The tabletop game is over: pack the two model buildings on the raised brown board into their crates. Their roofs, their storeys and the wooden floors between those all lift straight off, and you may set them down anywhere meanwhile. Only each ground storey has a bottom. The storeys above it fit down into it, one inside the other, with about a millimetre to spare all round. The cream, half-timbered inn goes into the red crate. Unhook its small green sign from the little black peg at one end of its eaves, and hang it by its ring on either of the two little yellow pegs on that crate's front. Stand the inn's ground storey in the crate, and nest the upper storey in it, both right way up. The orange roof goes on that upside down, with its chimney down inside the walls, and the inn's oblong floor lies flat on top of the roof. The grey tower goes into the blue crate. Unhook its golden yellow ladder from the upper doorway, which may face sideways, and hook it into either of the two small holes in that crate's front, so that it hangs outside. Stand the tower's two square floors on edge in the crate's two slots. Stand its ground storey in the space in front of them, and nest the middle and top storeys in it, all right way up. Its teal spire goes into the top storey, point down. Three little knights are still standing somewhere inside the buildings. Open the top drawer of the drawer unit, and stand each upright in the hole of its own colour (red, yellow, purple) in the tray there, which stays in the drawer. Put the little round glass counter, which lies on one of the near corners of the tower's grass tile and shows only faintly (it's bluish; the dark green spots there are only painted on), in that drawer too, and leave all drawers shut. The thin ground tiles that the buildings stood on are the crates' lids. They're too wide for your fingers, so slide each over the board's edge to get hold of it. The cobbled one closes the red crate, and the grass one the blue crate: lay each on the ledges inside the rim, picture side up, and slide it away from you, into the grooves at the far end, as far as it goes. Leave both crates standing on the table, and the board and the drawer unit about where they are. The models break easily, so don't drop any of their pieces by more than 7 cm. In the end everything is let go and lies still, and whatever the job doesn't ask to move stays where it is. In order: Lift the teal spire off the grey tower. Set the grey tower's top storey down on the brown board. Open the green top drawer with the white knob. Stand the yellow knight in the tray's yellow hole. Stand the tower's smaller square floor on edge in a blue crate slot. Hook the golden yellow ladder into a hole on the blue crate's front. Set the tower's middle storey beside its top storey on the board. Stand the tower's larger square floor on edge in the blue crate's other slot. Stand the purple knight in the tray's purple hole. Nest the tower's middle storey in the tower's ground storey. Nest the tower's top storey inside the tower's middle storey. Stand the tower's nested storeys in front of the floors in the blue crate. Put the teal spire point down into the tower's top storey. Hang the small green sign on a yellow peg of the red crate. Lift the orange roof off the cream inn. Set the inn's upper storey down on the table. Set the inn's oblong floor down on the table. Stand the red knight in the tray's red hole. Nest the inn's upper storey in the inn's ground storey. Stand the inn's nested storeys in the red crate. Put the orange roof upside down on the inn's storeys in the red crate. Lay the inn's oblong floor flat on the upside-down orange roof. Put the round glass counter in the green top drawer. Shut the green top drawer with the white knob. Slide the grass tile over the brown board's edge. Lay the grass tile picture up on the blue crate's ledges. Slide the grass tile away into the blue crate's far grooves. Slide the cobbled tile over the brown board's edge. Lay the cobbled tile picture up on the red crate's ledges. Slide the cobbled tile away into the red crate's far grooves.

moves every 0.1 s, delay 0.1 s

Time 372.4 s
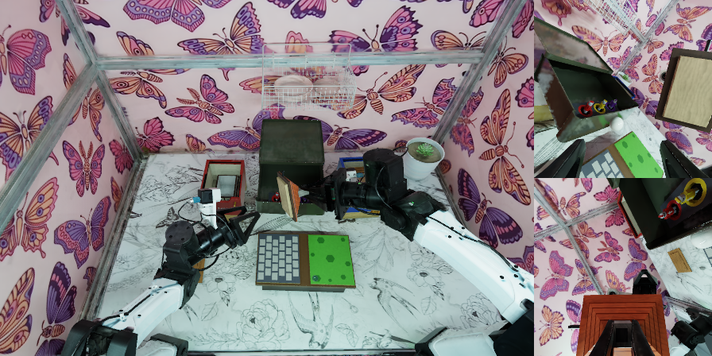C551 R518648359415536537517587454016 L488664355578494562548441435067

L521447478525504479500
L525457491518502484500
L522463500512501489500
L518467507508501492500
L508469506507500494500
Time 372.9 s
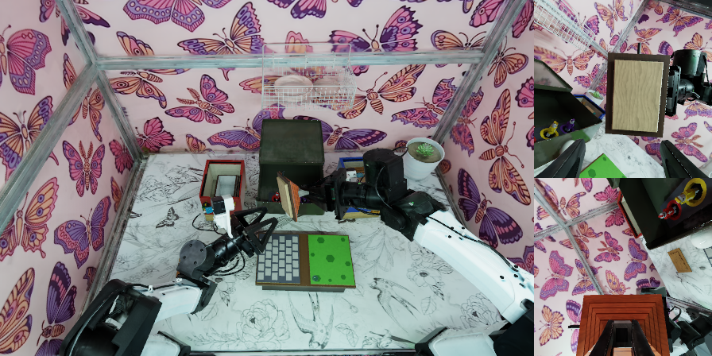C551 R518648359415536537517587454016 L500656349580471553533447422067

L504476503506499495500
L502482501504500496500
L502484500504500497500
L501484501504500497500
L501484501504500497500
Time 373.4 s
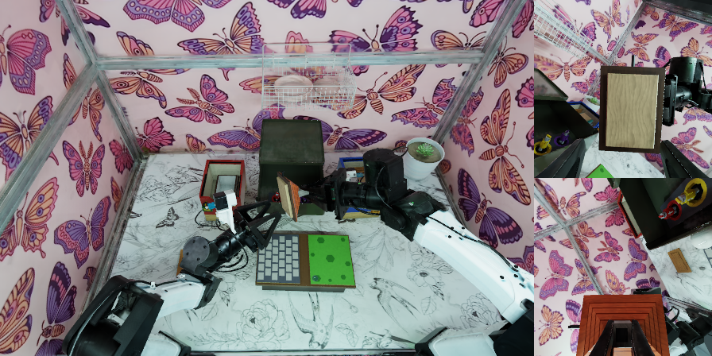C551 R518648359415536537517587454016 L501653350579469553532448421067

L501486500504500497500
L500490499503500498500
L500495499
L500498500
hold
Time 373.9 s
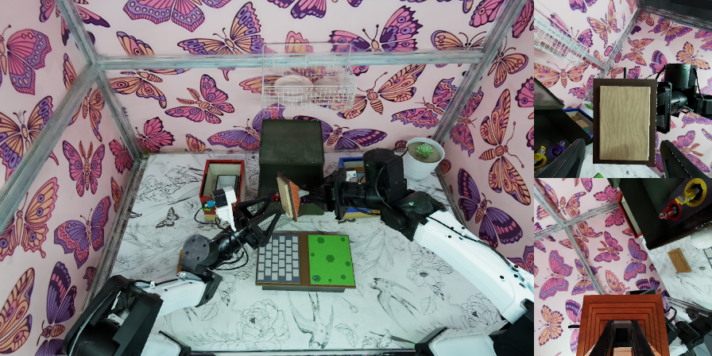C551 R518648359415536537517587454016 L501649351578465552531450419067

hold
hold
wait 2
L506500505499500501500
L511498509498499502500
L514496511498499502500
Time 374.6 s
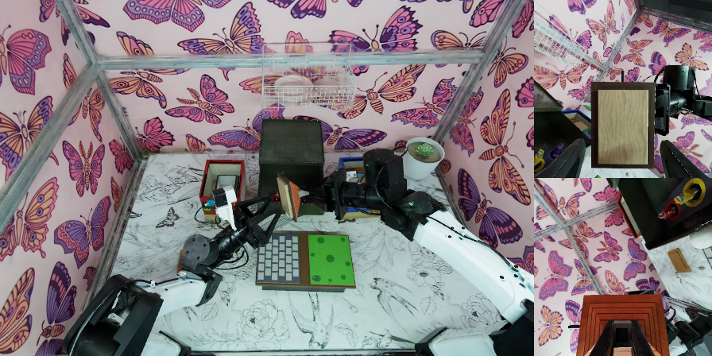C551 R518648359415537537517587454016 L502648351578464551530450419067

L513498511498499503500
L511503510498498503500
L509505509498499503500
L506507506498499503500
L504506504499499503500
